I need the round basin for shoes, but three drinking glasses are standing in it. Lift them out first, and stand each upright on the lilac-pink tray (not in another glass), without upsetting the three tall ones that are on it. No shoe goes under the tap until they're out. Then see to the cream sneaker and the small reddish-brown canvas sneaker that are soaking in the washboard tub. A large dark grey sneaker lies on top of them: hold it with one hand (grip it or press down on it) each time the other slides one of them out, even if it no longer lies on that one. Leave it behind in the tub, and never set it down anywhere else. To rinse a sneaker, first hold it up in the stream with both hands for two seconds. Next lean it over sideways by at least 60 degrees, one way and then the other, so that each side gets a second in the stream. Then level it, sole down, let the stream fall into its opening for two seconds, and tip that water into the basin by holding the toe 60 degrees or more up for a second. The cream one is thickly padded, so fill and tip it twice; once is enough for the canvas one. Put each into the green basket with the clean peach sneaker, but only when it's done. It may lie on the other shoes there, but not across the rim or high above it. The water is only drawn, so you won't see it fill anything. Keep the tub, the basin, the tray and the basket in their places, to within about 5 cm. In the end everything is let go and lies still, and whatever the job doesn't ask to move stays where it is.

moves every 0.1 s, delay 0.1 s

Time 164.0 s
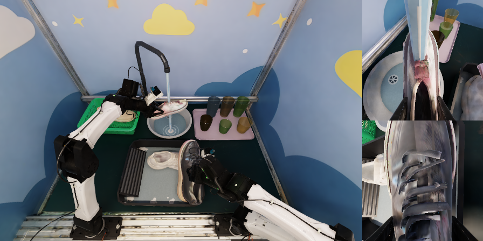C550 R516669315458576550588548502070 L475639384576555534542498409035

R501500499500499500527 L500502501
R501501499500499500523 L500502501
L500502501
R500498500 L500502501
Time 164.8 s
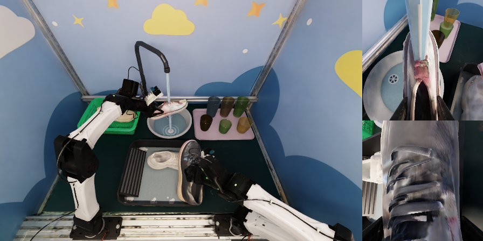C550 R517670314458577548588547502095 L475639384576555534543498410035

R516452491500500505500
R514444503500500510500
R511445512498499513500
R504452526497497517500
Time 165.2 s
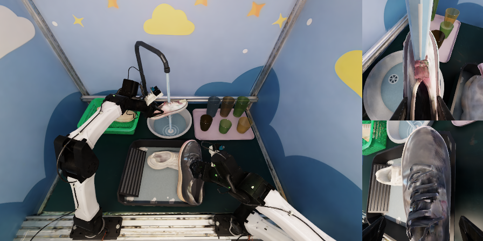C550 R524653317453570554583556500095 L475639384576555534543498410035

R495455536497494520500
R487463538498491521500
R483465537501490522500
R482464536504491522500
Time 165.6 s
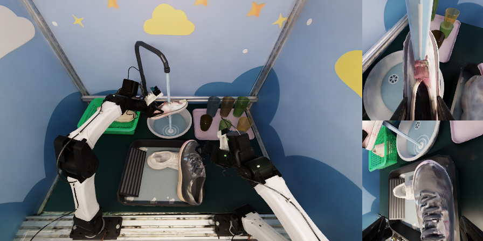C550 R525646330444567549573568492095 L475639384576555534543498410035

R484466525506492517500
R486466530507494517500
R488469535506495517500
R491471544505497519500
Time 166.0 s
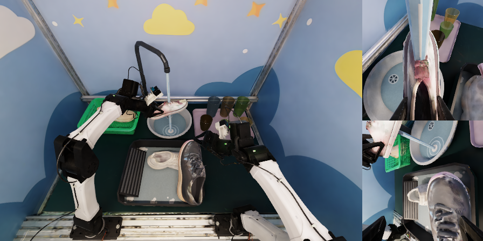C550 R522641339432557547562578495095 L475639384576555534543498410035

R491474535505497515500
R490473535505497516500
R490470538506497517500
R492470546505498519500
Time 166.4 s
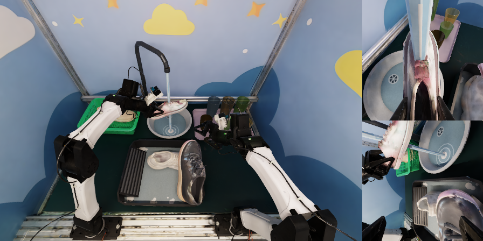C550 R521639350425548546551586495095 L475639384576555534543498410035

R493475536505499516500
R493476536505498516500
R492476539505498518500
R494478548505498519500
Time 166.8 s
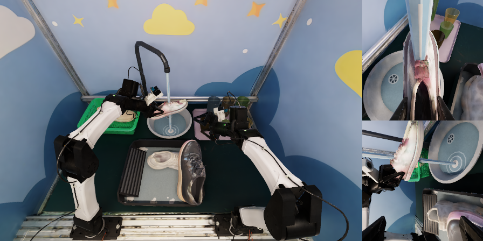C550 R520637362419537547539592494095 L475639384576555534543498410035

R495481536504499515500
R494482534505498515500
R494482536506498517500
R494487545506498519500
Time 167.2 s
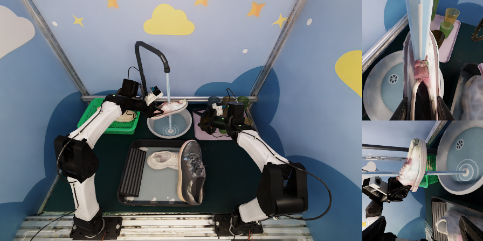C550 R519638372416527547527596493095 L475639384576555534543498410035

R496490534505499515500
R493489533506499514500
R490485534508499514500
R489489535507498514500
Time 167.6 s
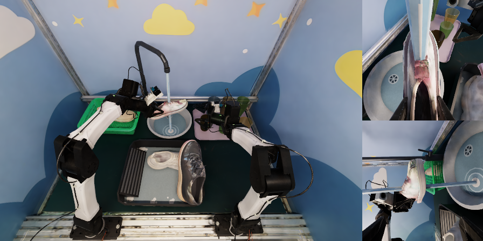C550 R517641384413514548512599493095 L475639384576555534543498410035

R482494535505498512500
R477491530505498511500
R476485523506498508500
R476484518506499506500
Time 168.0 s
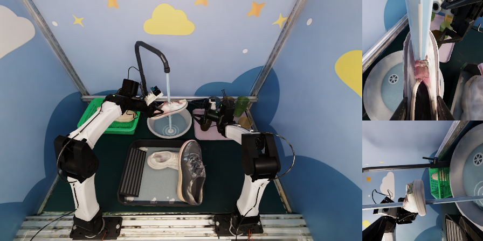C550 R512644394412506547503600493095 L475639384576555535543498410035

R479486515505500504500
R480489515504501503500
R482492513503501502500
R484495511
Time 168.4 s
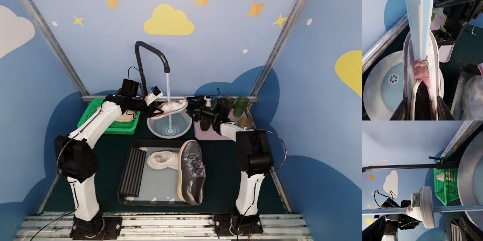C550 R507642397411502546500600495095 L475639384576555535543498410035

R488495510
R489496510
R489496509
R487497509
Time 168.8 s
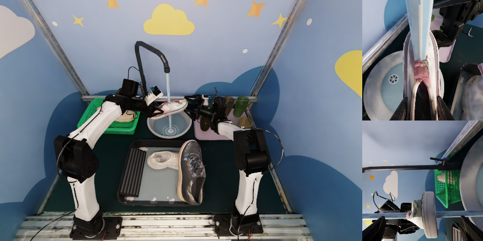C550 R505641399412502547500600496095 L475639384576555535543498410035

R487498509
R489498508500500501495
R492499506500500501495
R494500505499500501492
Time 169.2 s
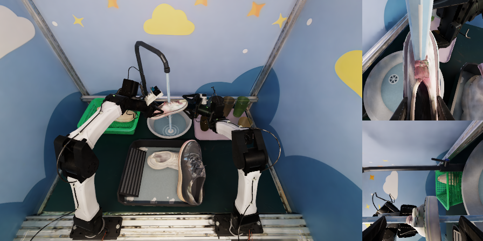C550 R503640400411501547500600497091 L475639384576555535543498410035

R495500504499500501492
R495500504499500501492
R494500504499500501492
R495500503500500501492
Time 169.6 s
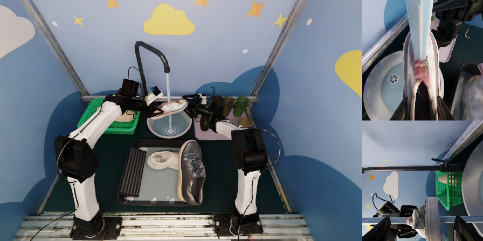C550 R502640400412501547500600497080 L475639384576555535543498410035

R496500502500500501492
R499499501500500500492
R500498501501501500492
R501497501501501500492
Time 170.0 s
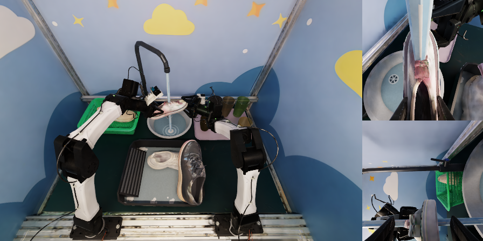C550 R501641401411501547499600496068 L475639384576555535543498410035

R501498500501500500492
R500498499501500500492
R500498499501500500492
R500498499501500500492
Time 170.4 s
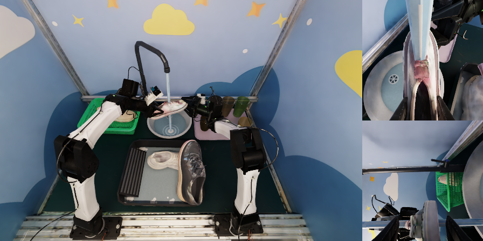C550 R501641401412501547499600496058 L475639384576555535543498410035

R500498499501500500492
R500498499501500500492
R500498499501500500492
R500498499501500500492
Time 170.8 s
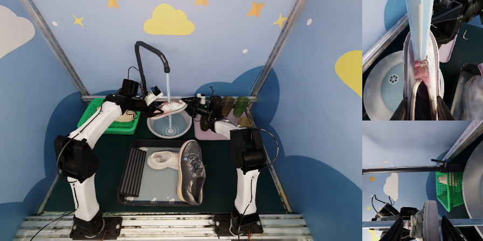C550 R501641401412501547499600496045 L475639384576555535543498410035

R500498499501500500492
R500499499501499500492
R500499499501499500492 L499502498
R499499498501499500492 L499502498
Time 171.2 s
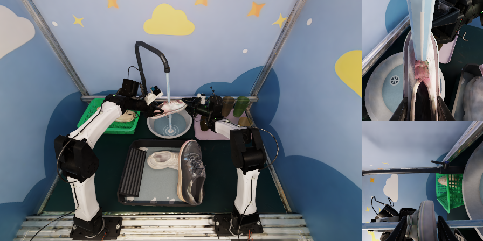C550 R502641402412501548499600496037 L475638385576554535543499410035

R500499498501499500495 L499502498
R500499498501499500492 L499502498
R500499498501499500495 L499502498
R499499498501499500495 L499502498
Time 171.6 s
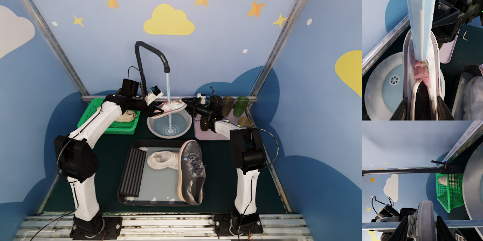C550 R502641401412501548499600496034 L475639385576554535543499410035

R500499498501499500506 L499501498
L499501498
L499501498
L499501499
hold
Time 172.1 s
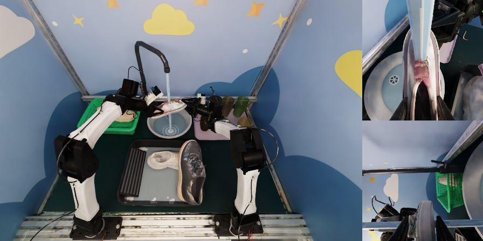C550 R502641401412501548499600496034 L475639384576555535543498410035

hold
R500498500
R500497500
R500497500
R500498500
R499498500
R499498500
R499498500
R500498500
R500498500
R500498500
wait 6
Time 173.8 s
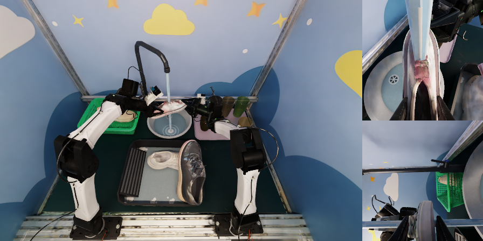C550 R501641401412501547499600496034 L475639384576555535542498409035

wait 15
R500499500500500500540
R500499500500500500540
R500501501498501500540
R501507503494502500524 L502497502
